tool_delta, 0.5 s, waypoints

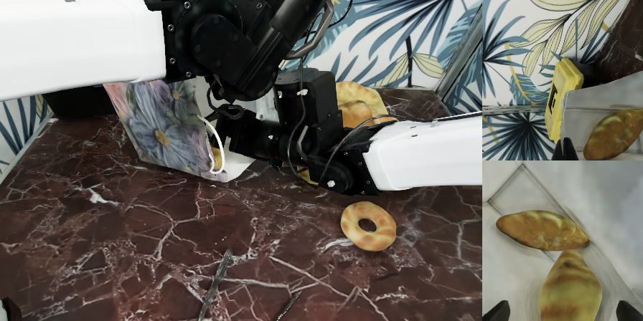R -27 342 378, -69 39 60, 68 64 37, 84. L -37 205 413, -24 33 91, 30 92 -25, 2. Camera 511, 1 74 67, 100 -1 0

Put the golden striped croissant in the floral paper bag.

R495510450499501500502 L501501498500501498498
